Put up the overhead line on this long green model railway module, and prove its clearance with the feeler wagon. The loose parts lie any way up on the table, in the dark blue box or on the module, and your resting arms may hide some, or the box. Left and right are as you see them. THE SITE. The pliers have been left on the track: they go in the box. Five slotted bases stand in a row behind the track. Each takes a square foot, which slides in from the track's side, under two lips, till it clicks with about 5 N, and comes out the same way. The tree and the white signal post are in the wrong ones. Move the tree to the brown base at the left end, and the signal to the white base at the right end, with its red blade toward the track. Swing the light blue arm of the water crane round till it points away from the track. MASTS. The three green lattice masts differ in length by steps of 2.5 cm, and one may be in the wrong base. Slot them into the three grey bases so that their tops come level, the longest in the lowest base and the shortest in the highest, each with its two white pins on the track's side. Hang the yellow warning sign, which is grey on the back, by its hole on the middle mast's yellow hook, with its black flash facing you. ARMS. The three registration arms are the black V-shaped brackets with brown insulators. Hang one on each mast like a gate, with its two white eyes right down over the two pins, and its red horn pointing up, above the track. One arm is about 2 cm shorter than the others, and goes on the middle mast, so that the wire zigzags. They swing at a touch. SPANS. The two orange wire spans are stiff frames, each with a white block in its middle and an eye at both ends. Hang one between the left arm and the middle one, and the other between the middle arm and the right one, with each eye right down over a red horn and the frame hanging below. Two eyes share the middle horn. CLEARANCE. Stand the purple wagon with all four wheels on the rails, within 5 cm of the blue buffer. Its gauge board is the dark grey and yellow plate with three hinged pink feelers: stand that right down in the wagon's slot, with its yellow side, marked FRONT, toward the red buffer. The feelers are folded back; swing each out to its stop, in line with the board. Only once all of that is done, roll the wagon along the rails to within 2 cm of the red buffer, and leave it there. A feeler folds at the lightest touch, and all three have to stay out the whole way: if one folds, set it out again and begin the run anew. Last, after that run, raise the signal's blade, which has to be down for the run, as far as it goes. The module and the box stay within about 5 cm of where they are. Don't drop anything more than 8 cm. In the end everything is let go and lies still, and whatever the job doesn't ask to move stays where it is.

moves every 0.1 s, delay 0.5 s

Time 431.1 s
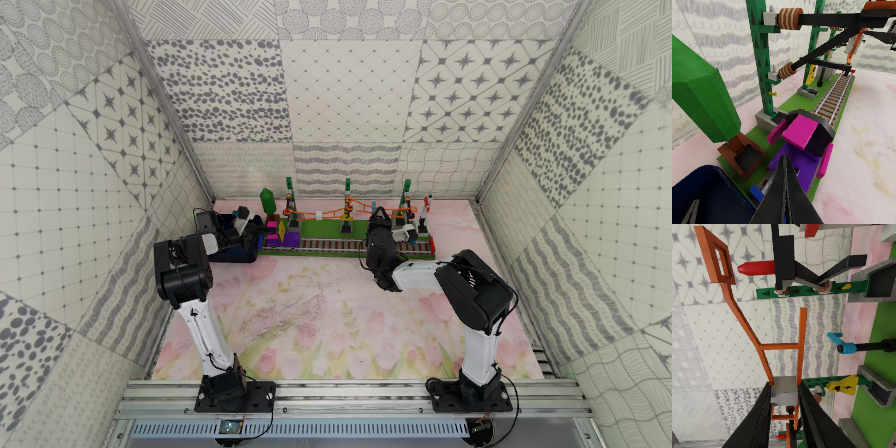C550 R540669403517501599493600500028 L443695409581526552554499416000

R498491500501500503490
R500494500
R502496500
R502495500
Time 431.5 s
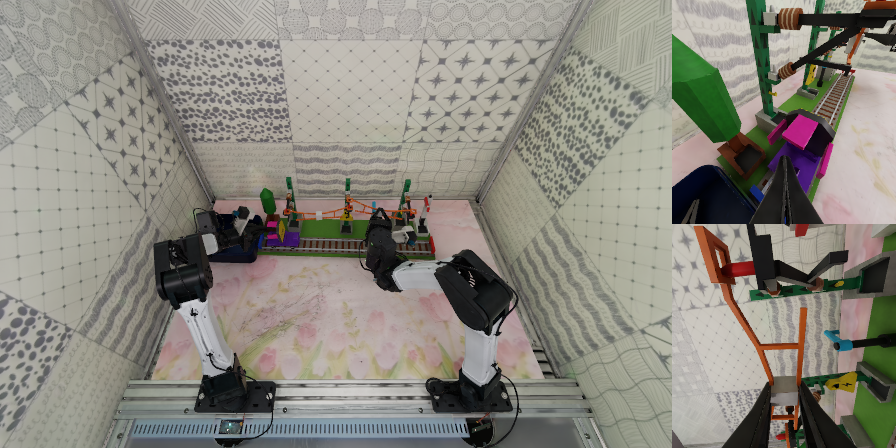C550 R540671403516503599488599499028 L443695409581526552554499416000

R502494500
R502493500
R502493500
R502494500
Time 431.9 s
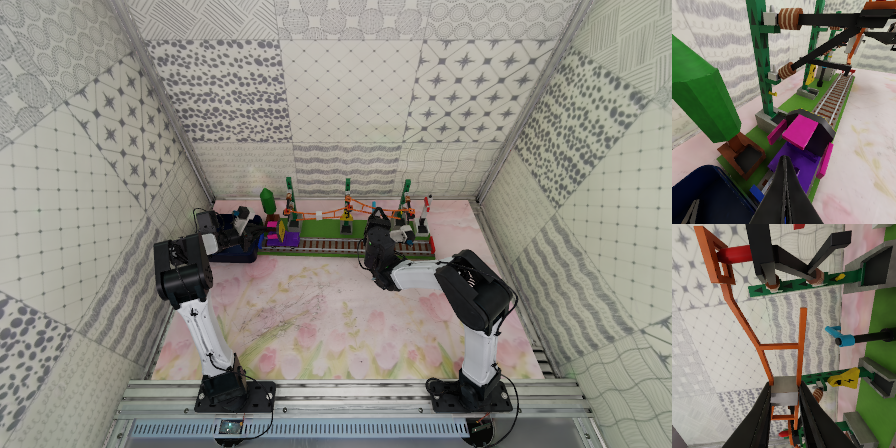C550 R539670404516504599486599498028 L443695409581526552554499416000

R501496500
hold
hold
hold
